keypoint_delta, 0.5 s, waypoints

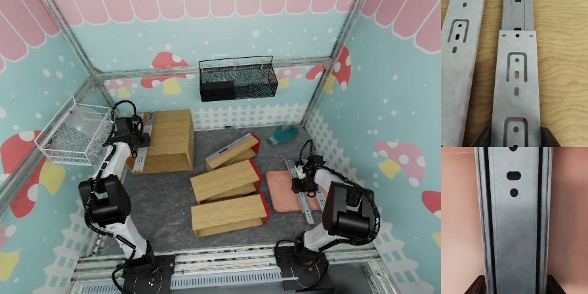R 369 842 412, -2 97 25, 100 1 4, 50. L -403 673 606, -6 71 70, 100 1 8, 41. Camera 863, -2 77 63, 100 3 0

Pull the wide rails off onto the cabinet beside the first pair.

R500489501550500502450499499 L499500501514500501487500498
